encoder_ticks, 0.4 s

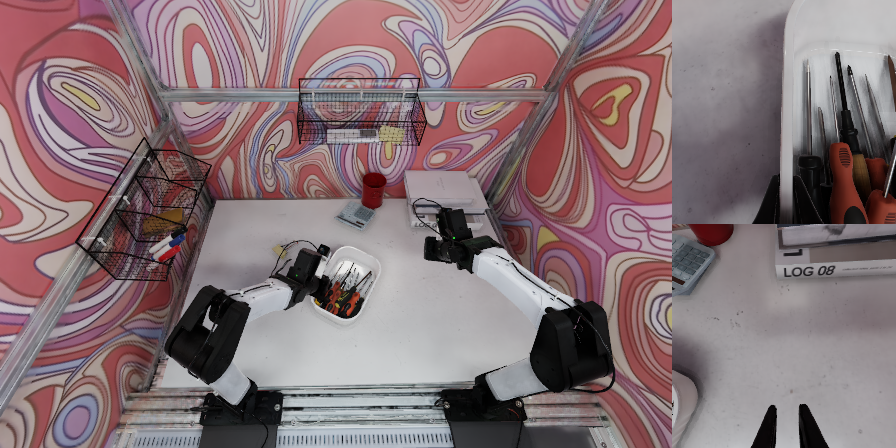R joints 15 86 64 -32 9 18, 384 -231 158, 59 -1 -81, -10 -99 -6, 15. L joints -30 93 44 -3 -2 0, 341 112 58, 56 -28 -78, -47 -88 -2, 5. Camera -129 68 898, 64 -1 -77, -1 -100 0
2220,3030,2773,1679,2150,2255,15,1712,3103,2554,2010,2023,2054,5

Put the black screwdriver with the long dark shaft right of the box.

2319,3158,2988,1404,2159,2387,15,1647,3111,2602,1971,1845,1941,0
